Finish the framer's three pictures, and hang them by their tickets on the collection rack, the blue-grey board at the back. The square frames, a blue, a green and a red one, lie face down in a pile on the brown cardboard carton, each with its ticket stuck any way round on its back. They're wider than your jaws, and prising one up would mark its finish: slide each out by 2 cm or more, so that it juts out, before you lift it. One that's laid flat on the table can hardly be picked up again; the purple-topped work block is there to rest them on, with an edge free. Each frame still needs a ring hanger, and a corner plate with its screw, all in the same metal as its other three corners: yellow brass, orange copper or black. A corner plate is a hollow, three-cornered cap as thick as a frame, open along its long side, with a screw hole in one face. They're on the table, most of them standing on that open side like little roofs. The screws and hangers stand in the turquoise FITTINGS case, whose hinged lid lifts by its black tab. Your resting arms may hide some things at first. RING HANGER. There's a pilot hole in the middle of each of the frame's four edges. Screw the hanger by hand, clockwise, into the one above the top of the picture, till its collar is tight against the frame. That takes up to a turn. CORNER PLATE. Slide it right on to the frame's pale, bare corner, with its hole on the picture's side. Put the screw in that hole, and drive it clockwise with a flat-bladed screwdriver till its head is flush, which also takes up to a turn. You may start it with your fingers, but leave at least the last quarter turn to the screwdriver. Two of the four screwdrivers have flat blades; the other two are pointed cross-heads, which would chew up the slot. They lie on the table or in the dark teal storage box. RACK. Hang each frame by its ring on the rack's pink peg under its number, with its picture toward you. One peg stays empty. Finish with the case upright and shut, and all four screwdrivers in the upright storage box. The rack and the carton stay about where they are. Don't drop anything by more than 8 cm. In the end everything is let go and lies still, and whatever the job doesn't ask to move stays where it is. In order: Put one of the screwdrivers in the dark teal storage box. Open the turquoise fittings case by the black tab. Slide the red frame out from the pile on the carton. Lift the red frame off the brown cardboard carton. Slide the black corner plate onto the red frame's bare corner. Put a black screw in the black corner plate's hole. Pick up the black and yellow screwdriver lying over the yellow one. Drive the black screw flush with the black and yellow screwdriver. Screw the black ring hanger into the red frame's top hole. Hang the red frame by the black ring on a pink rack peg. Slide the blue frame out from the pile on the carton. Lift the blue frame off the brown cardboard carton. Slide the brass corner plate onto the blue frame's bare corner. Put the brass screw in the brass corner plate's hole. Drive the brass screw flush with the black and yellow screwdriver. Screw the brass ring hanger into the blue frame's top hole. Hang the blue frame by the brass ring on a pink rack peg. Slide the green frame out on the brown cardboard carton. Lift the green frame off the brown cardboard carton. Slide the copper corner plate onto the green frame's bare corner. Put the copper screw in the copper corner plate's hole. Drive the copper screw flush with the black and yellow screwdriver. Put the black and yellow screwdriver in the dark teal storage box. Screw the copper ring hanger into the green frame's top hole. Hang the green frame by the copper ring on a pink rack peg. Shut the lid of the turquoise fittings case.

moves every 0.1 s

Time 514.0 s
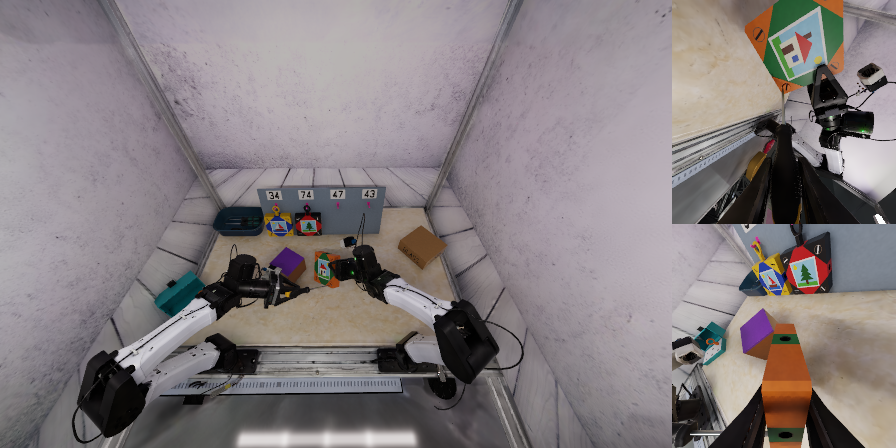C549 R497685360433552554575550544030 L469677329590541511533416544025

R502501501 L500493500
L499496500
L497507499497499502490
L496512499495498503490
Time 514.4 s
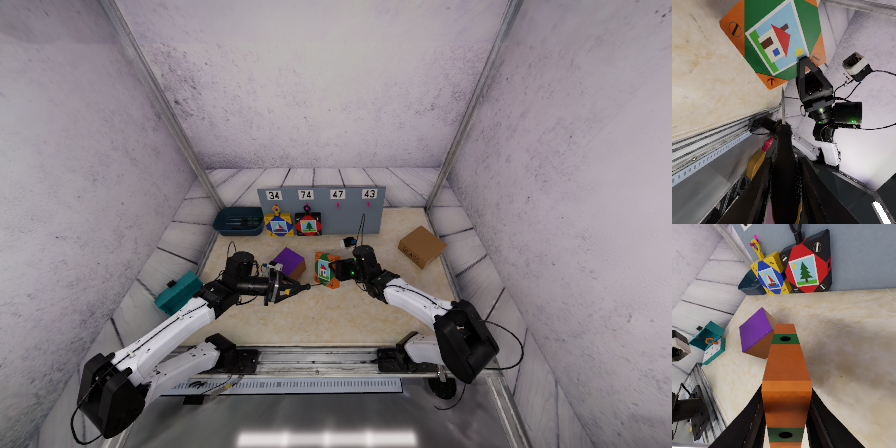C549 R497686359434553553575550544030 L470673329592537511531413539025

L496513499494497504490
L496513499494497504490
L496513499495497504490
L496512500495497503490
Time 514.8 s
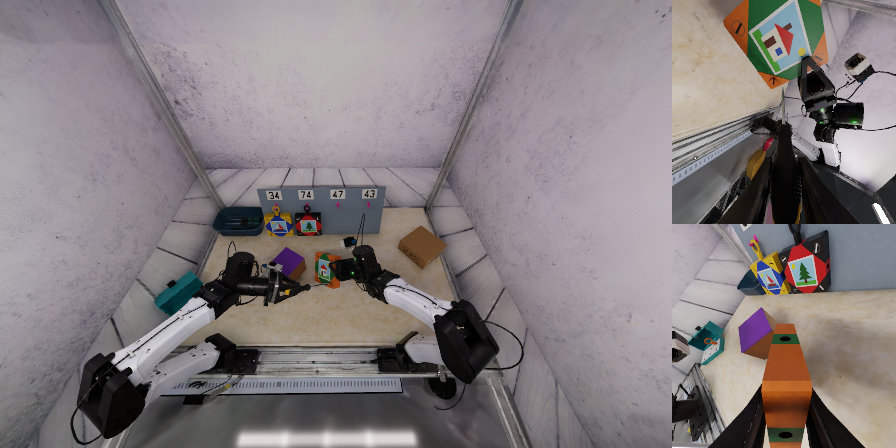C549 R498686360434553554575549544030 L470673329592538510531414540025

L497511500496498503490
L497509500496498502490
L498508499497499502490
L499506499
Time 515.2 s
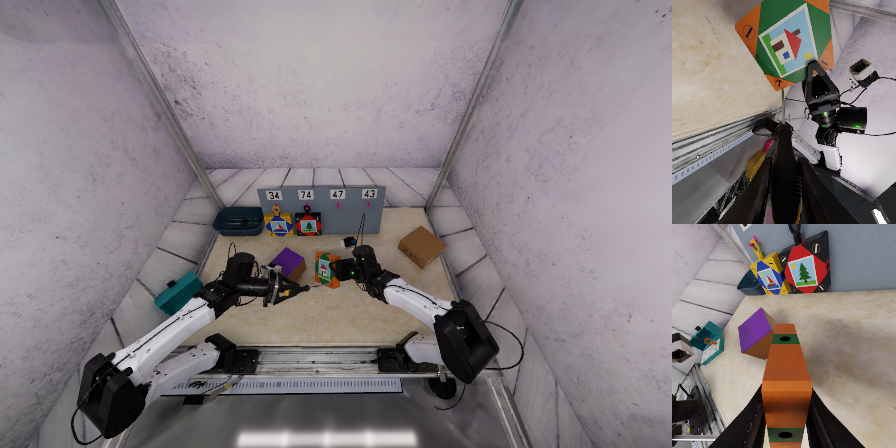C549 R498686360434553554575549544030 L469675329591540511532416543025

L500503500
hold
hold
hold
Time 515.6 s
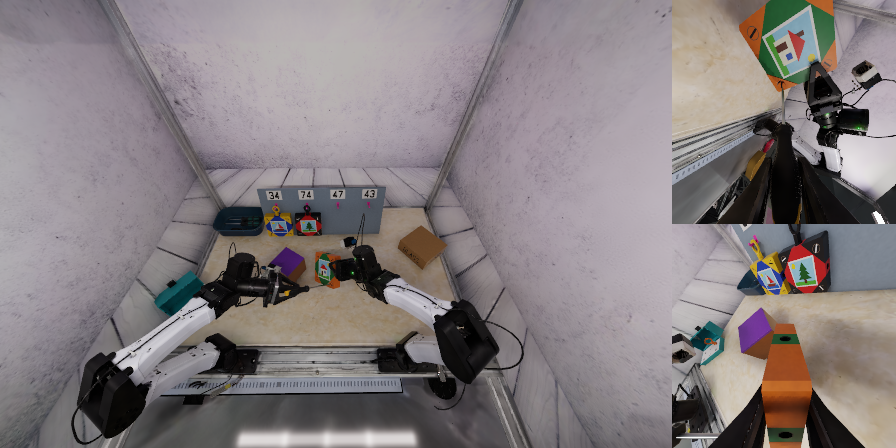C549 R498686360434553554575549544030 L469676329591541511533416543025

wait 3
L502499501
L504499503499501500490
L505499505
L506496506499501500490
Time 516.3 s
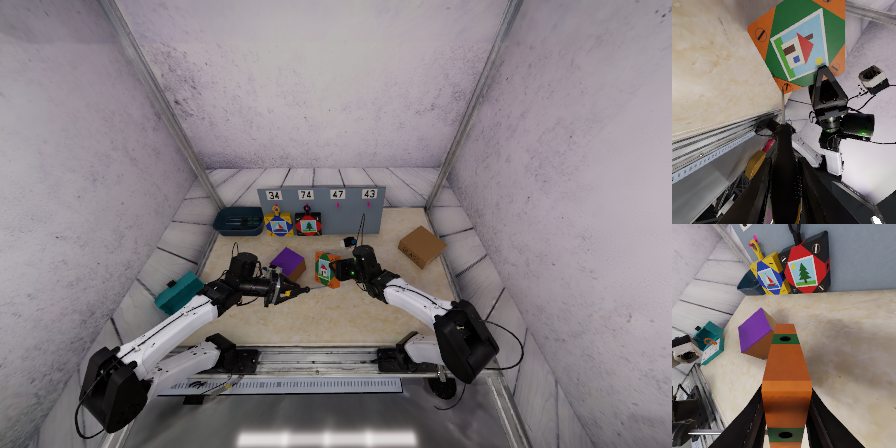C549 R498686360434553554575549544030 L469678329590543509534419547025

L506491505
L505487505503501498490
L504487503503501498490
L504488503503501498490
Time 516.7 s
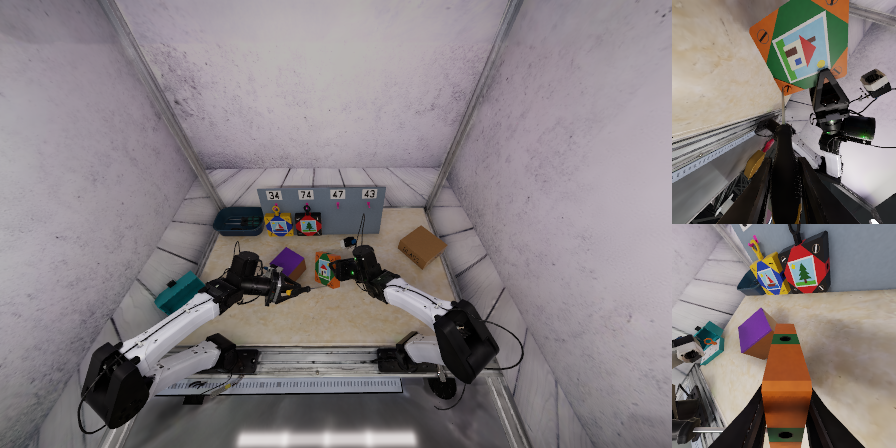C549 R498686360434553554575549544030 L469678330590544509535419548025

L503489502503501498490
L503489502503501498490
L503490502503501498490
L503492501503501498490
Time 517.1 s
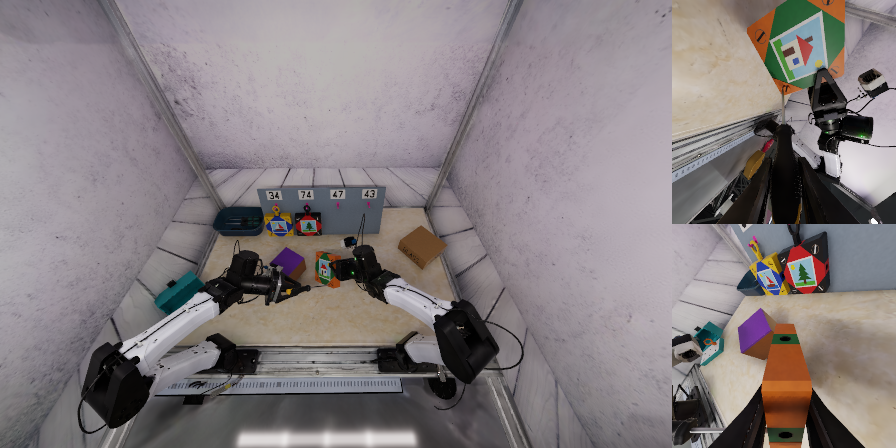C549 R498686360434553554575549544030 L470677330590543509534419547025

L503492501503501498490
L502493501503501498490
L502493501503501498490
L502493501503501498490
L502494501503501498490
L502494500502501498490
L502494500502501498490
L502494500502501498490
L502495500502501498490
L501495500502501499490
L501495500
L501495500
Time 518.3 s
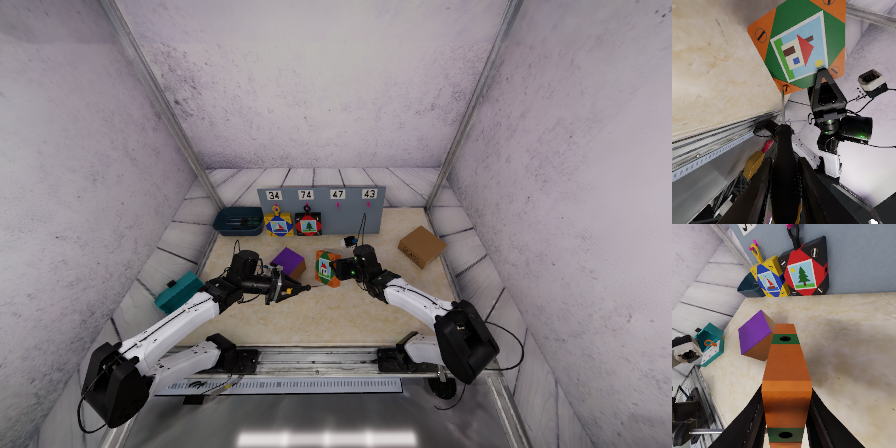C549 R498685360434552555575549544030 L470677331590543510534419547025

L501496500
R500502499 L501497500
R500502499 L501497500
R500503499 L501497500
R500503498 L501497500
R500503498 L501498500
R500503498 L501498500
R500503498 L501498500
R500503498 L501498500
R500503498 L501498500
R500503498
R500503498
R500503498
R500503499
R501504499
R503505500498501499490
R504506501 L501498500503502500490
R506506501 L501498500505503502490
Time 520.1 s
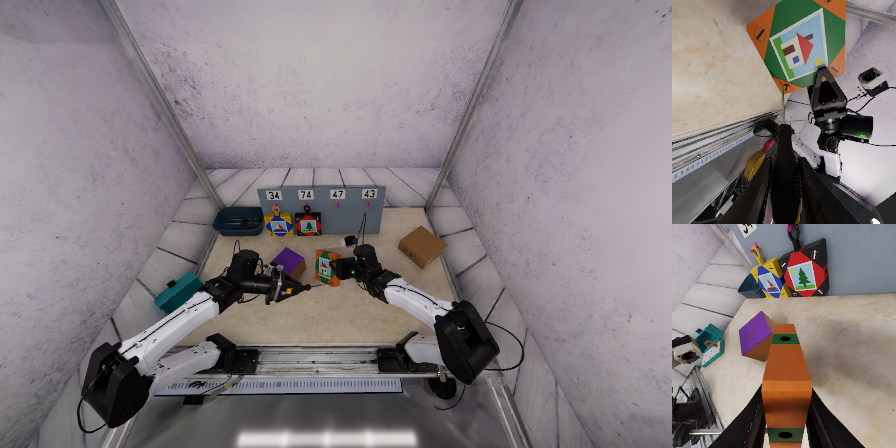C549 R498685361434551555575549544030 L470676331590544509535418546025

R506506501 L501498500507505503490
R505506501 L501498500509505503490
R505507501499502498490 L500499500507504502490
R504507501499502498490 L500500500505503501490
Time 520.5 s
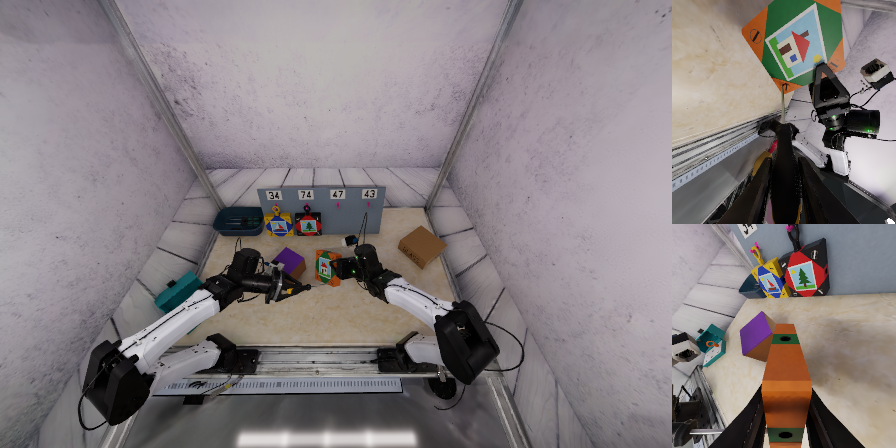C549 R498685361434551555575550544030 L470676330589546508539417539025

R504507501499502498490 L500499500503501501490
R505507501499502498490
R504507501499502498490
R504507501
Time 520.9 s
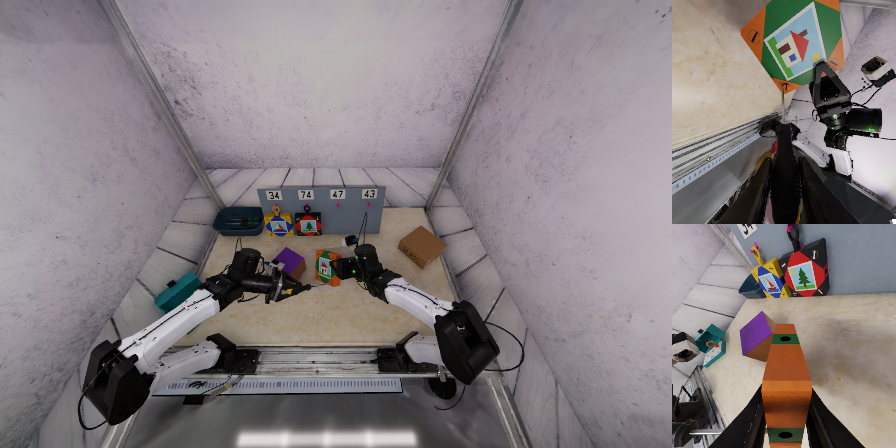C549 R498685361434551555575550544030 L470676330588546508540416538025

R504507500
R503506500
R503506500
R503506500
R503506499
R502506499
R502505499
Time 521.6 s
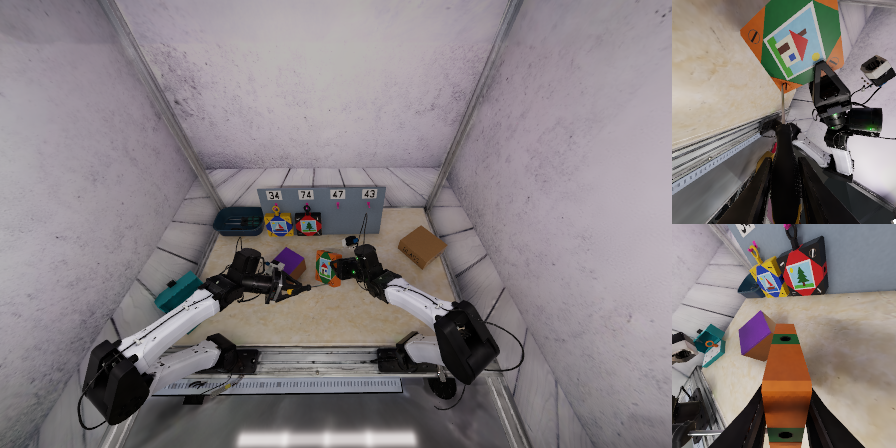C549 R499686360435552555575550542030 L470676330589546508540416537025

R502503500
L498503501
R494483505505499504490 L493527497490497507490
R491474508508498506490 L491540495485496510490
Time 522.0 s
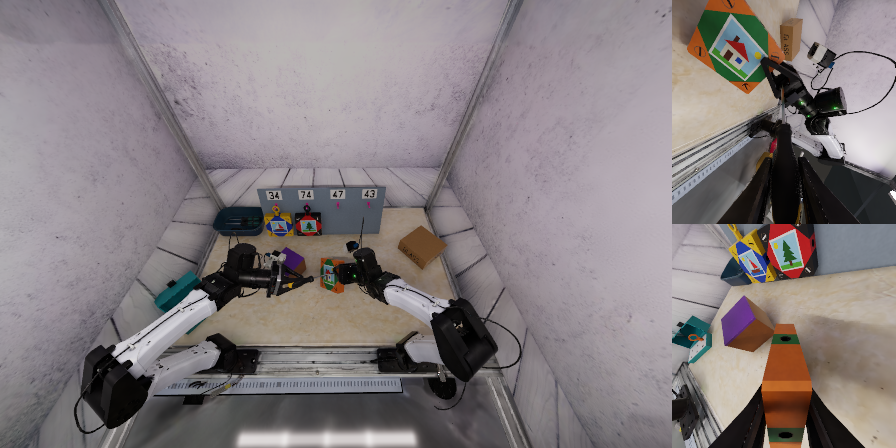C549 R502693358439560552579547538030 L473667332593536510533409524025

R491473509508499507490 L491538495485496510490
R492475508507499506490 L492532495487496509490
R493477507506499505490 L493520496490496507490
R495482504504499504490 L495512497494497504490
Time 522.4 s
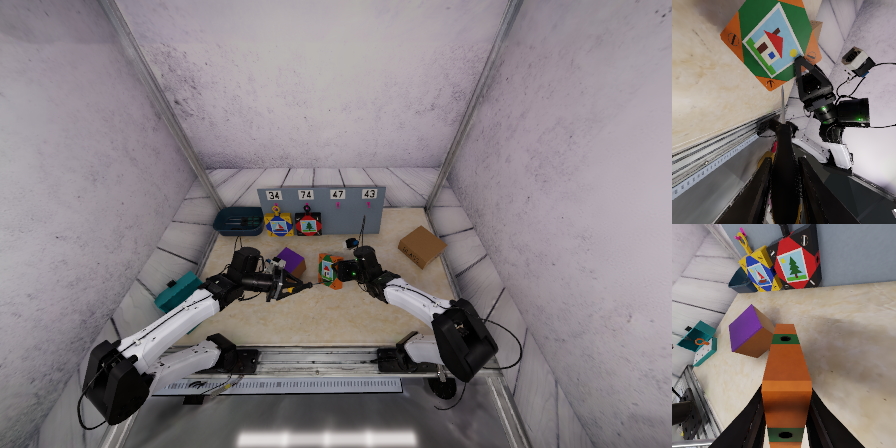C549 R500688360437555555578548541030 L471674331590543508539414533025

R497490502502499503490 L497507498495498502490
R499498499 L498503498497499501490
R500503498
R501504498 L500498500
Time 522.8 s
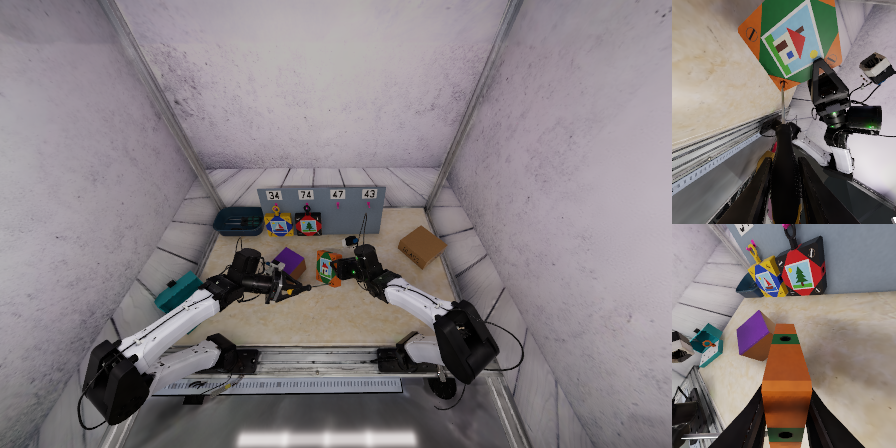C549 R499686361435552555576549543030 L470676330589546508540416537025

R501504499 L501497501
R501504499 L501497501
R501504499 L501497501
R501504499 L501497501
R501504499 L501497501
R501504499 L501497501
R501503499 L501497501
R500504499 L501497501
R499504498 L501497501
R498505498 L501497501
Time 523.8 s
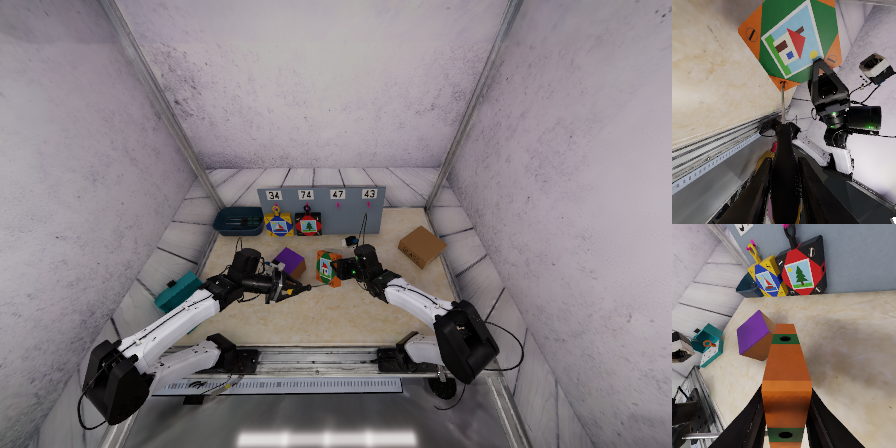C549 R499686361435552555576549543030 L470676330589546508540416537025

R499505499499500499490 L500497501
R499505499 L500498500
R499505499 L500498500
R499505499 L500498500
R499505499
R499505499
R499505499
R500504500
